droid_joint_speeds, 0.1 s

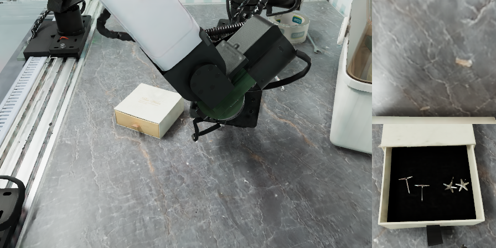R joints 23 109 52 5 -38 -37, 344 -52 37, 22 74 -64, 96 -29 -2, 27. L joints -28 133 106 -64 0 -101, 389 100 23, -2 1 -100, 96 -28 -2, 79. Camera 247 -517 388, 4 77 -64, 100 -6 -1

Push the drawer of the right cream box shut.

[0.00, 0.00, -0.01, 0.01, 0.00, 0.00, 0.69, 0.00, 0.00, 0.00, 0.00, 0.00, 0.00, 0.16]
